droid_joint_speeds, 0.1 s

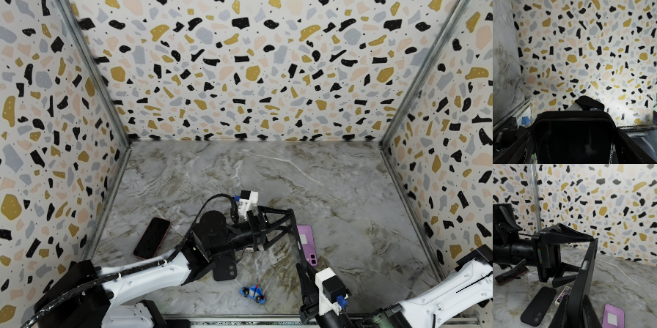R joints 114 54 38 -8 90 23, 76 -71 296, 92 39 2, 39 -92 5, 13. L joints -50 72 33 42 24 -91, 194 -42 281, 26 -96 5, -2 4 100, 74. Camera -138 62 889, 65 -1 -76, 0 -100 1

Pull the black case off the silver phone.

[-0.01, -0.02, -0.01, 0.09, -0.01, -0.07, 1.00, 0.02, 0.00, 0.03, -0.05, 0.04, -0.02, 0.36]
